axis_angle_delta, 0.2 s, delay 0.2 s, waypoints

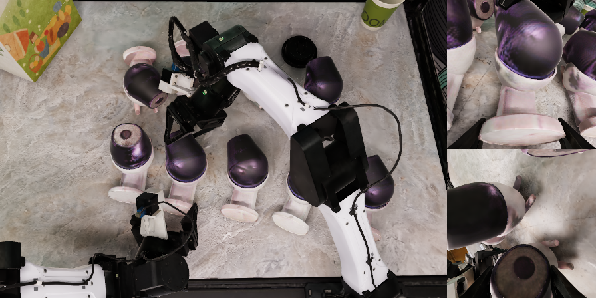R 315 44 95, -40 54 -74, 44 -59 -67, 63. L 182 53 45, 87 -29 -40, -19 -94 28, 77. Camera -1 -21 828, 37 -3 -93, -1 -100 2

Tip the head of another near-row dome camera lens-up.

right position: 1.7 0.8 1.3; rotation: 0.37 -0.89 -0.27 10.3; gripper: 4.8
left position: 0.0 0.0 0.0; rotation: -0.85 -0.01 0.52 0.8; gripper: 6.0
